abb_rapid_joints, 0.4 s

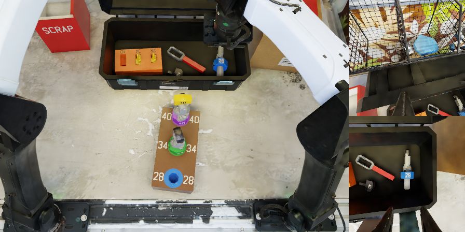R joints 30 118 116 -76 15 30, 402 -127 186, 30 -12 -94, -5 -99 11, 34. L joints -21 122 138 -49 -7 -5, 547 117 352, 82 -19 -54, -22 -98 1, 0. Camera 4 9 721, 35 -2 -94, -1 -100 2
T_ROB_R: MoveAbsJ [29.7,117.7,116.1,-75.9,15.2,29.9], vmax, fine, tool0;
T_ROB_R: g_MoveTo 33.8;
T_ROB_L: MoveAbsJ [-21.0,121.9,138.4,-49.3,-7.0,-5.3], vmax, fine, tool0;
T_ROB_L: g_MoveTo 0.0;

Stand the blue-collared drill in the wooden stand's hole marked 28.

T_ROB_R: MoveAbsJ [27.8,132.7,120.2,-81.4,13.3,33.1], vmax, fine, tool0;
T_ROB_R: g_MoveTo 36.8;
